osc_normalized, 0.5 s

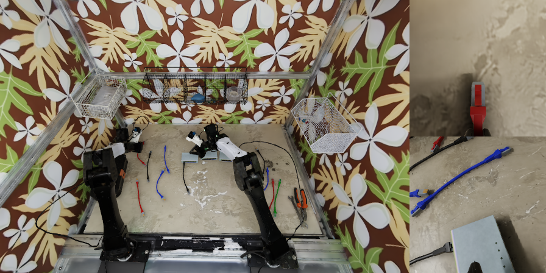R 483 64 66, 3 80 -60, 94 -23 -27, 0. L 560 397 21, 63 -12 -76, -19 -98 -1, 6. Camera -97 -48 886, 65 4 -76, 4 -100 -2

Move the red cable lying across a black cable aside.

[0.000, 0.000, 0.000, 0.000, 0.000, 0.000, 1.00, -0.001, 0.001, 0.000, 0.005, -0.001, 0.001, 1.00]
